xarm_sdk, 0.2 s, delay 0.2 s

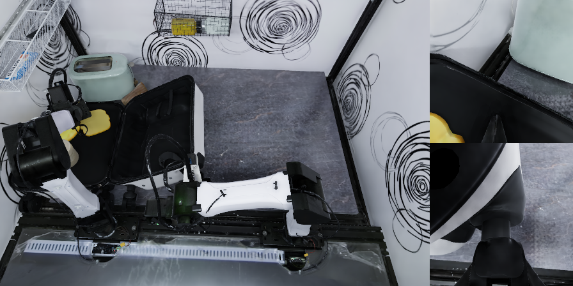R 109 6 177, 71 -2 -70, 10 -99 13, 42. L 413 500 106, 63 39 -68, 52 -85 -1, 0. Camera -176 -43 894, 51 0 -86, 3 -100 2
right.set_servo_cartesian([109.4, 6.1, 176.9, 169.4, -44.5, 13.3])
right.set_gripper_position(392)
left.set_servo_cartesian([412.9, 500.0, 105.5, -179.3, -47.4, 30.8])
left.set_gripper_position(0)

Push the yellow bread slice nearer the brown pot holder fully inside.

right.set_servo_cartesian([109.3, 6.2, 176.8, 169.6, -44.4, 13.1])
right.set_gripper_position(333)
left.set_servo_cartesian([423.9, 498.8, 91.5, -179.3, -47.4, 30.4])
left.set_gripper_position(3)
